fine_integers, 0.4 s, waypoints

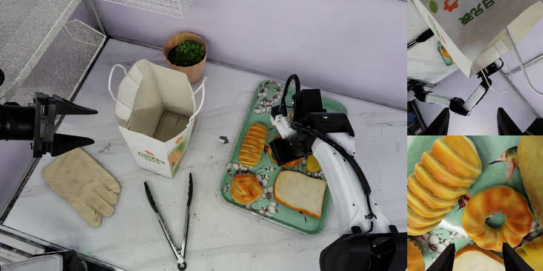R 461 -135 67, 12 9 -99, 62 -79 0, 57. L 288 278 324, 43 -72 -54, 81 5 58, 49. Camera 144 6 789, 38 12 -92, 30 -95 0
46053,-13482,6689,-29192,-10096,-2191,5678,28772,27760,32411,16812,13368,-1518,4908

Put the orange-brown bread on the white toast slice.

46129,-12518,1696,-28444,-11466,-2199,5548,28742,27745,32419,16815,13355,-1508,4990
